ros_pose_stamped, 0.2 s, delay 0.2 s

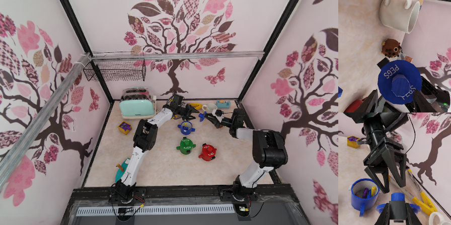R 419 -192 172, 54 83 -16, 82 -47 33, 22. L 461 -120 139, 6 -90 -43, 26 -41 88, 48. Camera -139 68 879, 65 0 -76, -2 -100 -1
right_pose: {position: {x: 0.4194, y: -0.1919, z: 0.1721}, orientation: {x: -0.596, y: -0.471, z: -0.616, w: 0.208}}
right_gripper: {position: 0.0223}
left_pose: {position: {x: 0.4613, y: -0.1205, z: 0.1392}, orientation: {x: 0.837, y: 0.128, z: -0.047, w: 0.530}}
left_gripper: {position: 0.0476}

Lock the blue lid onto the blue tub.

right_pose: {position: {x: 0.4192, y: -0.1922, z: 0.1704}, orientation: {x: -0.599, y: -0.470, z: -0.614, w: 0.208}}
right_gripper: {position: 0.0000}
left_pose: {position: {x: 0.4607, y: -0.1501, z: 0.1349}, orientation: {x: 0.832, y: 0.120, z: -0.028, w: 0.540}}
left_gripper: {position: 0.0480}
